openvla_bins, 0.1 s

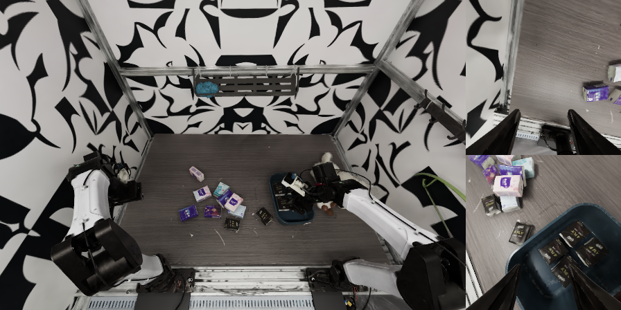R 238 183 737, -52 33 79, 53 -60 60, 65. L -388 170 685, -2 51 86, 97 -21 15, 67. Camera 801, 0 -63 -78

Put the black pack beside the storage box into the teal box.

124 129 126 126 138 138 193 128 128 128 128 128 128 199
